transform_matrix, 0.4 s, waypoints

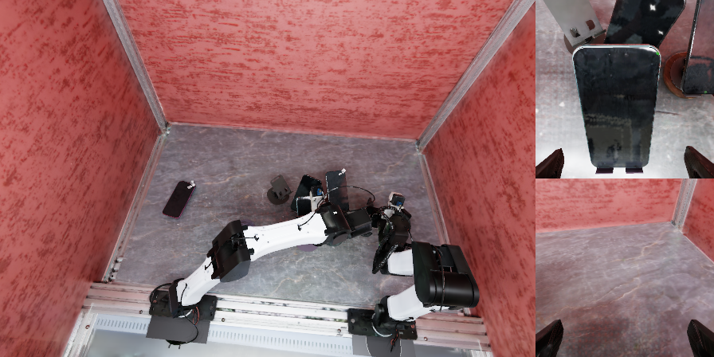R 368 -335 89, 95 -16 -27, -17 -99 -1, 95. L 257 -81 145, 56 12 -82, 21 -98 0, 94. Camera -119 45 961, 54 3 -84, 8 -100 1
right matrix: 0.265 -0.166 0.950 0.368 -0.052 -0.986 -0.158 -0.335 0.963 -0.007 -0.270 0.089; gripper: 0.095
left matrix: 0.803 0.212 0.557 0.257 0.175 -0.977 0.119 -0.081 0.570 0.002 -0.822 0.145; gripper: 0.094

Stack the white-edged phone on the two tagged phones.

right matrix: 0.265 -0.166 0.950 0.369 -0.052 -0.986 -0.157 -0.335 0.963 -0.007 -0.270 0.089
left matrix: 0.765 0.229 0.602 0.263 0.164 -0.973 0.162 -0.072 0.623 -0.025 -0.782 0.155; gripper: 0.095
